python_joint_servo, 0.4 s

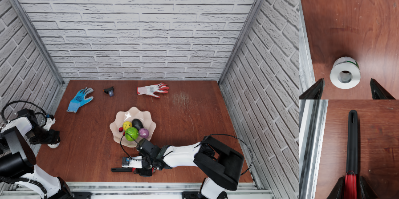R joints 58 93 37 -3 -20 -31, 135 9 15, -3 57 -82, 100 6 0, 23. L joints 34 95 58 -45 5 33, 269 462 50, 16 0 -99, -1 -100 0, 72. Camera -118 -48 870, 63 -1 -77, -1 -100 1
right.servo_j([1.010, 1.629, 0.645, -0.058, -0.342, -0.533])
right.gripper.move(0.023)
left.servo_j([0.590, 1.664, 1.016, -0.784, 0.091, 0.580])
left.gripper.move(0.072)

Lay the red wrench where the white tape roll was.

right.servo_j([1.011, 1.549, 0.693, -0.195, -0.344, -0.532])
right.gripper.move(0.000)
left.servo_j([0.577, 1.553, 1.152, -1.032, 0.091, 0.568])
